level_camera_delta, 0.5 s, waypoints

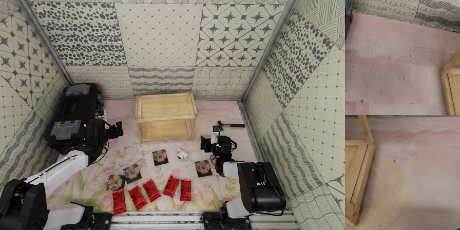R 217 797 486, -13 44 89, 99 6 12, 84. L -296 708 498, 0 48 88, 98 -16 9, 93. Camera 882, 1 78 63, 100 -2 0

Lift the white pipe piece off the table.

R440490480480459491475
